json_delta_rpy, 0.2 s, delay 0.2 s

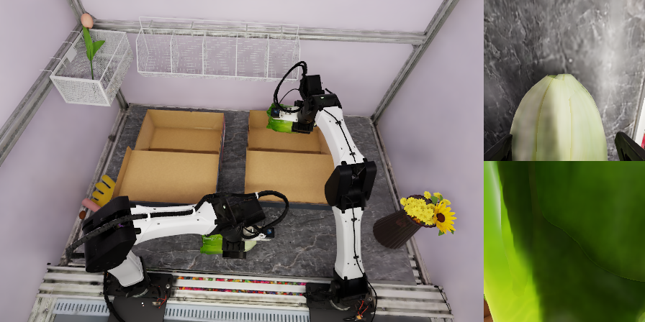R 567 -183 164, 51 9 -86, 86 -5 51, 64. L 143 8 65, 9 -19 -98, -100 -2 -9, 91. Camera -118 4 908, 55 1 -83, 5 -100 2

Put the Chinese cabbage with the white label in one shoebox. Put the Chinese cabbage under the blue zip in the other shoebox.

{"right": {"position": {"x": 2.0, "y": 0.2, "z": -16.7}, "rotation": {"roll": -0.3, "pitch": 1.9, "yaw": 0.0}, "grip": 0.64}, "left": {"position": {"x": 0.1, "y": 6.1, "z": -7.8}, "rotation": {"roll": 0.2, "pitch": 0.1, "yaw": 0.1}}}
